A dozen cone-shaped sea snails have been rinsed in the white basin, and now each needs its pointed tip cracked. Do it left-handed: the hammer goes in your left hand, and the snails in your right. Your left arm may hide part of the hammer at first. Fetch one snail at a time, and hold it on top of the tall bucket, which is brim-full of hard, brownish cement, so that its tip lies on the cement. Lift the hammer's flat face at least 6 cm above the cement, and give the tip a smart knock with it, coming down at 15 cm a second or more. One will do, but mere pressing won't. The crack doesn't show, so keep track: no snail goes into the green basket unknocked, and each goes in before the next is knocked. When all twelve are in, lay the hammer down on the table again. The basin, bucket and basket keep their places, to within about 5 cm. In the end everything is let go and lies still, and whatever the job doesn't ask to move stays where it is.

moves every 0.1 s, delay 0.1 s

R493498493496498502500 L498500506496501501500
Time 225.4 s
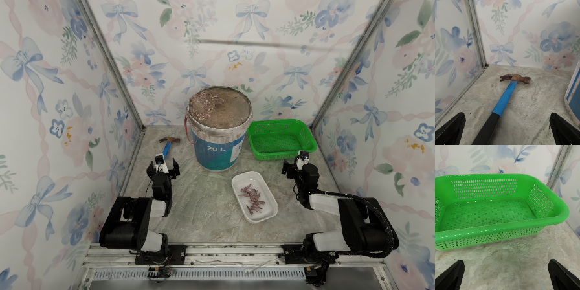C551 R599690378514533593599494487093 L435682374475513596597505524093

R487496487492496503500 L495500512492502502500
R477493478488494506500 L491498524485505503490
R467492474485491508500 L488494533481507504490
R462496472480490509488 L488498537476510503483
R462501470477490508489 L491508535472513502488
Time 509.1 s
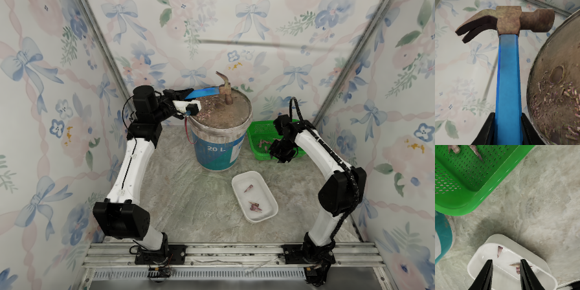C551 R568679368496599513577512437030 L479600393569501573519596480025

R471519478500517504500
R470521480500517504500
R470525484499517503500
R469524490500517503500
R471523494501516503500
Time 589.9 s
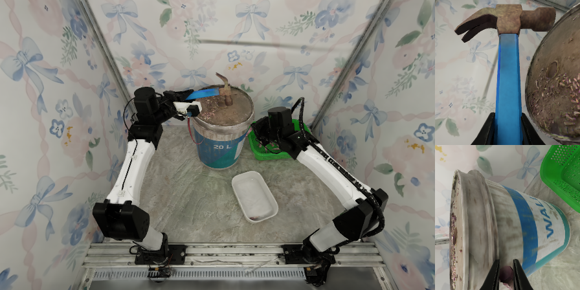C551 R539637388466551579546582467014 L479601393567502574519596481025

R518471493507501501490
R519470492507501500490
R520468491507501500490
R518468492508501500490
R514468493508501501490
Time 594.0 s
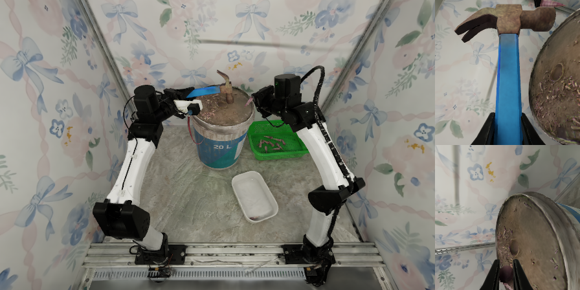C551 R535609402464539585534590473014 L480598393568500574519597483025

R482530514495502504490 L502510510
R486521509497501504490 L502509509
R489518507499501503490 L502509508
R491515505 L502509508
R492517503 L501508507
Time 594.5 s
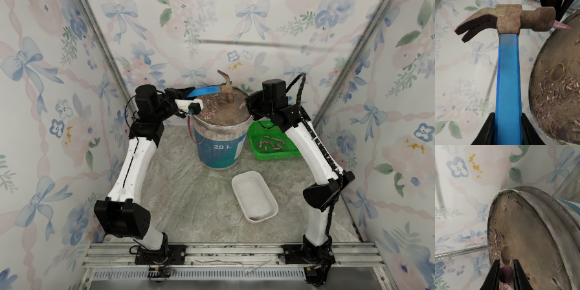C551 R531619406464542583532589468014 L480599394567500574519597482025

R494509499 L501506505
R495500495 L500502502
R496503494
R497506493 L501499499
R497509493 L501499499
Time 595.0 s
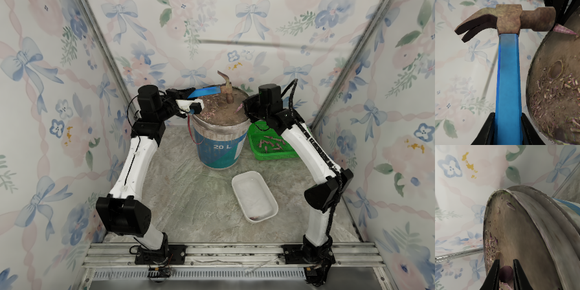C551 R530623408464540584530590469014 L480601396566502575519596481025

R497511493 L501499498
R497512493497499499490
R497512493497499499490
R497512492496499498490
R498512492496499498490
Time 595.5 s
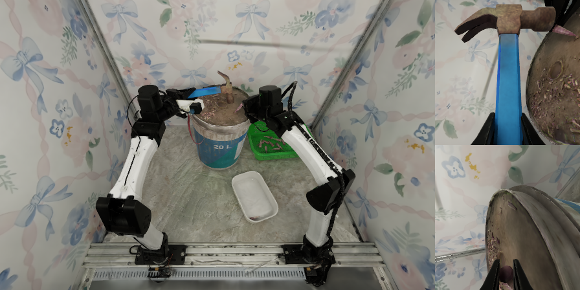C551 R529623409464537585528592472014 L480601396566502575519596481025

R498512492495499498490
R498513492495499498490
R498512492495499498490
R498512492495499498490
R498512493496498497490
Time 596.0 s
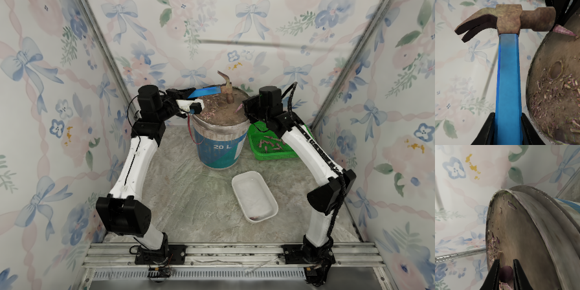C551 R530623408464537586528592472014 L480601396566502575519596481025

R498512495496498497490
R498511497496498497490
R498511498496498497490
R499511499497499497490
R499509499497499498490
R499509499497499498490
R499509499497499498490
R498509499497499498490
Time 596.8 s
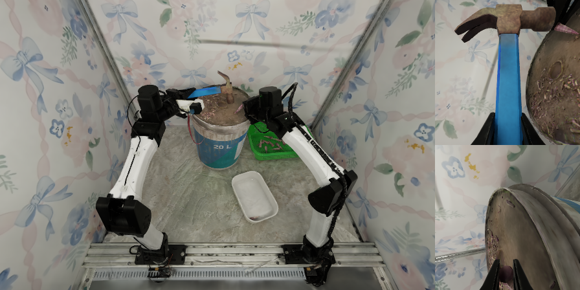C551 R530623407464538585528592471014 L480601396567502575519596481025

R498508500498499498490
R499508500
R499508501
R498508501
R499508501
R499508501
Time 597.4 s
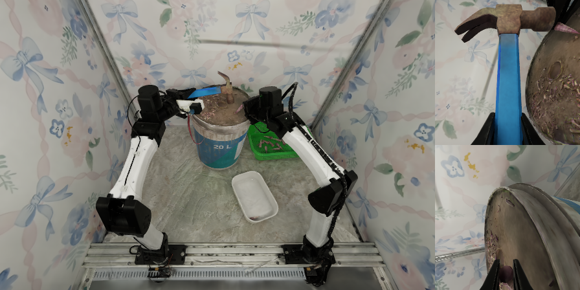C551 R530623407464538585528591471014 L480601396567502575519596480025

R499508501 L500498499
R499508501
R499508501
R499507500
R499507501
R499507501
R499507500 L504499502
R499507500 L509498504
R499507501 L511497505
R499507501 L510497507
R499507500 L506496510
R499507501 L505498512499497500490
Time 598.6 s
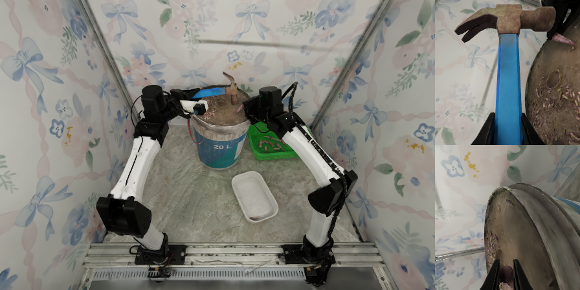C551 R530623407464538585529591471014 L485600394569501572518596481025

R499507501 L505501515499496500490
R499507500 L506505517497496500490
R499507500 L504509517496497500490
R499507500 L500509516496497500490
R499507500 L497509514497497500490
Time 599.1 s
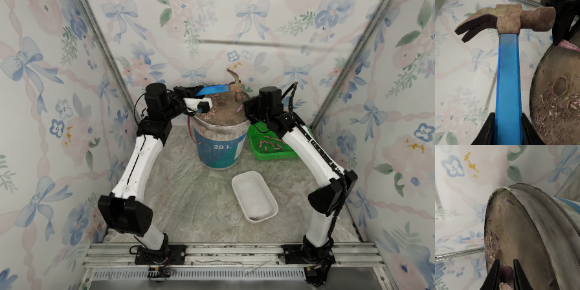C551 R530623407464538585529591471014 L488598395569499572519597483025

R499507500 L497508513497497500490
R499507501 L497508513497497500490
R499507500 L498508513497497500490
R499507500 L498507512497497500490
R499507501 L498505508497498500490
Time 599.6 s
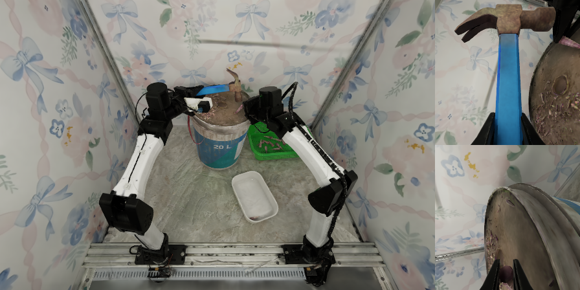C551 R530623407464538585529591471014 L488599397568501574519597482025

R499507501 L498502503
R499507501
R499507500 L501498497
R499507501 L501498498
R499507501 L501499498
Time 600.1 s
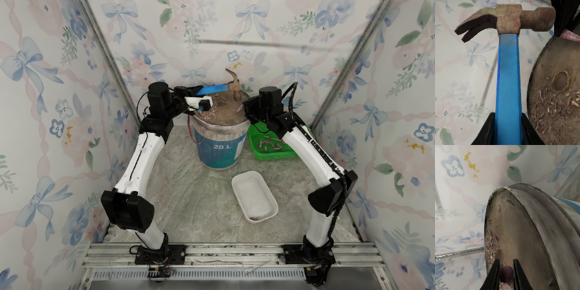C551 R530623407464538585529591471014 L487600399566502575519596480025

R499507500 L501499498
R499507501 L501499498
R499507500
R499507500
R499507500
R499507500
R499507501 L499499499
R499507500 L498499500
R499507500 L498513499506500507490
R499507500 L499528499512500513490
R499507501 L498542500517500519490
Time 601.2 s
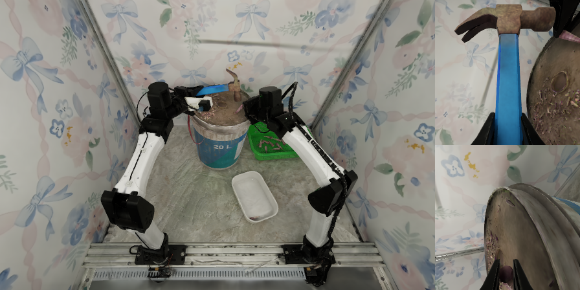C551 R530623407464538585529591471014 L487601399567502574517597481025

R499507501 L498546500521500522490
R499507500 L498539499525500523490
R499507500 L497530496529501523490
R499507500 L498517499515499515490
R499507500 L498504505501498506490
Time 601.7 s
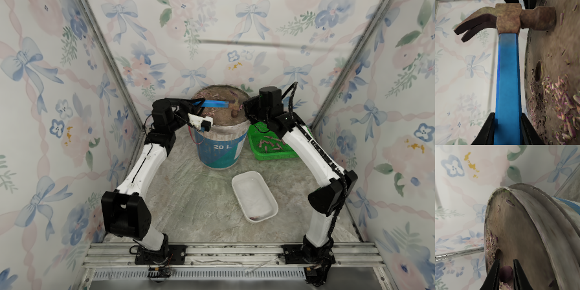C551 R530623407464539585529591471014 L488613396569497573498600506025

R499507500 L497492508490497499490
R499507500 L491484507486497494490
R499507500 L487480504485497491490
R499507500 L485484501485498490490
R499507500 L485493502485498491490
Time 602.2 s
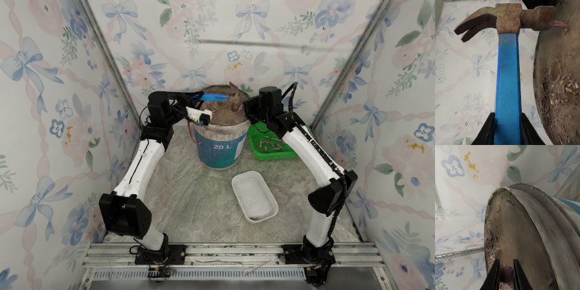C551 R530623407464539585529591471014 L486602396568497574503600501025

R499494500 L486498502482499487490
R499482500 L486499501479500484490
R499482500 L489502502482500487490
R499484499 L493504503488500491490
R500484499503500503490 L497509505492500495490
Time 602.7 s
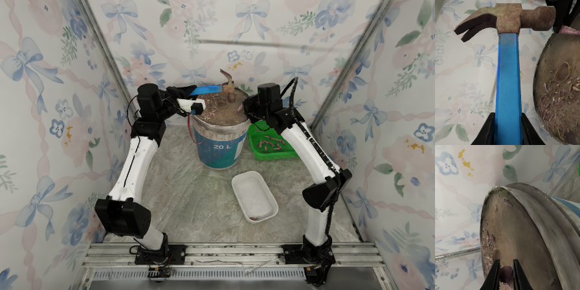C551 R529623407465544583533588466014 L481596394567498574517598486025

R500483500504500504490 L499513506493500498490
R500482500504501504490 L498512506495499499490
R500482500504501504490 L498512506495499500490
R500482501504501504490 L498510506496499500490
R500484502505501504490 L498508506
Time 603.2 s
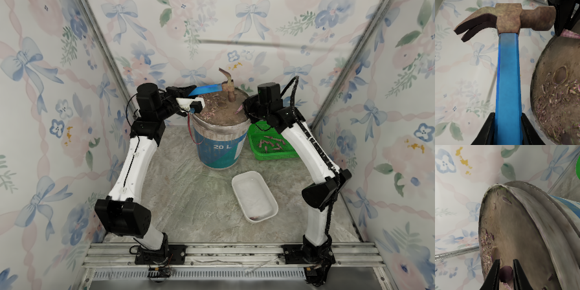C551 R529623406465546582534588465014 L481598395567500574519597482025

R500484503505502504490 L498505504
R500484503505502504490 L498501501
R501484503505502504490 L499497499
R500485503505502504490 L500496499
R501485503505501504490 L500496499
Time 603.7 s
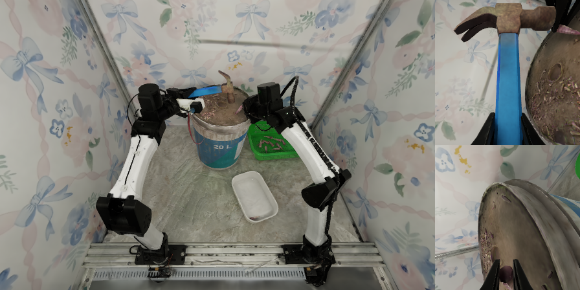C551 R528623405464546581534587465014 L481600396567503574519596479025

R502485504505502504490 L500496499
R504485505505502504490 L500496498
R504486505505502503490 L500496498
R505489504504502502490 L500496498
R505492502503501501490 L500496498
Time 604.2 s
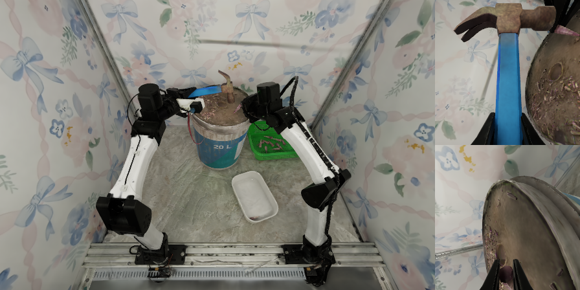C551 R527621406463543582531589467014 L481600396567503575519596479025

R504495501 L500497498
R504497500 L500497498
R504498499 L500497498
R503499498 L500497498
R502498498 L500497498
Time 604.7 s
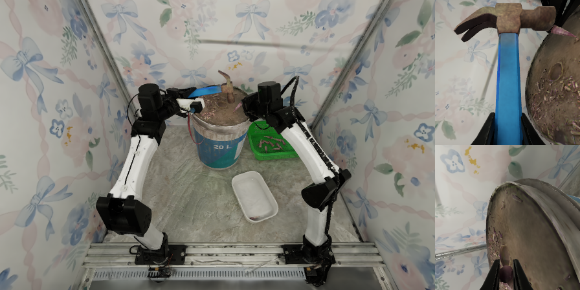C551 R528620407463541583530590469014 L481600396567503575519596479025

R502497497 L500497498
R502495497 L500497499
R502496497 L500497499
R501496498 L500497499
L500497499
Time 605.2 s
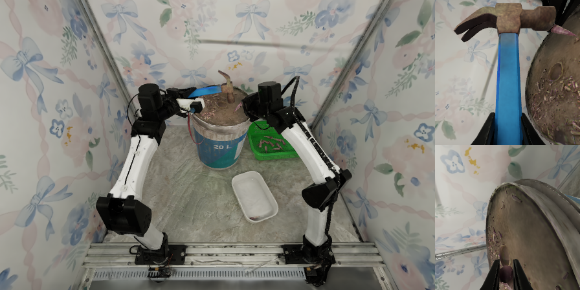C551 R528620407463541583530590469014 L481600396567503575519596479025

L500497499
L500497499
L500498499
R504493494 L500498499
R509485489 L500498499
R521479483500500495490 L500498499
R531477478500500491490
